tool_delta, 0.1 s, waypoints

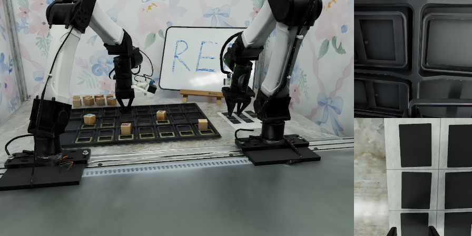R 206 337 1043, -5 97 25, 98 0 22, 31. L -190 334 1080, 0 99 11, 17 11 -98, 5. Camera 373, 0 32 95, 100 0 0

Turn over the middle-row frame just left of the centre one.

R490499506500496500501 L497508509496497502495
